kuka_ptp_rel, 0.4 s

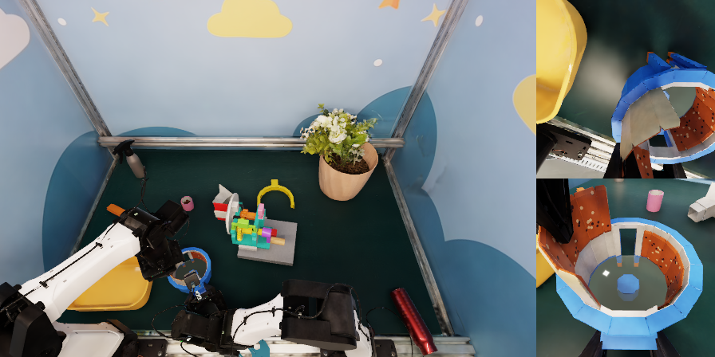R joints 87 113 58 10 47 36, 151 132 58, 75 43 -50, 50 -87 1, 38. L joints -28 77 60 -74 0 -59, 184 209 120, -2 2 -100, 50 -87 -3, 3. Camera -117 -63 898, 63 0 -77, 0 -100 0

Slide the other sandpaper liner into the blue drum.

R: PTP_REL {A1 0.00, A2 0.00, A3 0.00, A4 -0.01, A5 0.00, A6 0.08}
R: GRIP(0.0)
L: PTP_REL {A1 0.24, A2 0.20, A3 -1.85, A4 2.04, A5 -0.01, A6 0.24}
L: GRIP(0.0)
